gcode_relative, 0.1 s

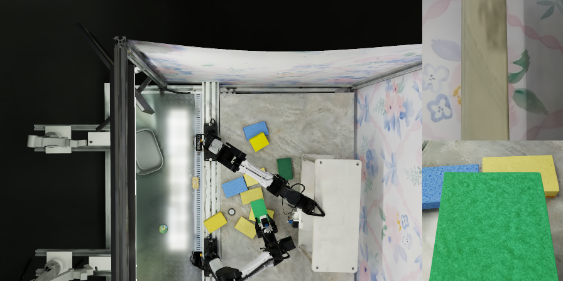R 253 -63 134, -24 75 -62, 95 30 0, 55. L 487 -2 341, 85 -52 -1, -1 0 -100, 16. Camera 5 357 2005, 0 -2 -100, 100 0 0

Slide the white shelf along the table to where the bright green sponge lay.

T1 G91 G1 X0.0 Y0.0 Z0.0 A0.0 B0.0 C0.0 S14.6
T2 G91 G1 X0.2 Y-0.3 Z0.5 A0.0 B0.0 C0.0 S0.0
